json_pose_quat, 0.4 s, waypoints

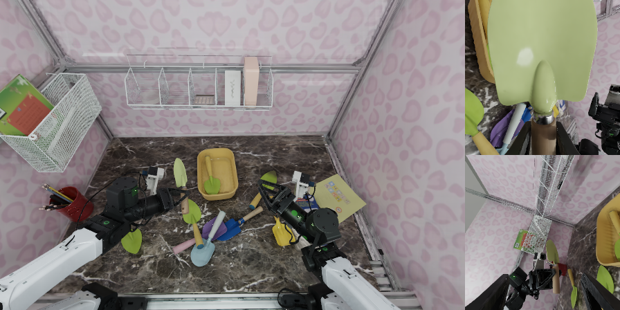R 276 -149 264, 71 70 12, 29 -12 -95, 76. L 293 96 192, 52 -76 -38, -16 -53 84, 23. Camera -45 -59 803, 64 -1 -77, -1 -100 0
{"right": {"position": [0.276, -0.149, 0.264], "rotation": [0.643, -0.641, 0.164, -0.385], "gripper": 0.076}, "left": {"position": [0.293, 0.096, 0.192], "rotation": [0.483, 0.829, 0.066, 0.275], "gripper": 0.023}}

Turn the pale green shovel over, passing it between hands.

{"right": {"position": [0.243, -0.069, 0.272], "rotation": [0.761, -0.627, 0.123, -0.114], "gripper": 0.070}, "left": {"position": [0.301, 0.012, 0.278], "rotation": [0.730, 0.666, 0.109, 0.108], "gripper": 0.000}}
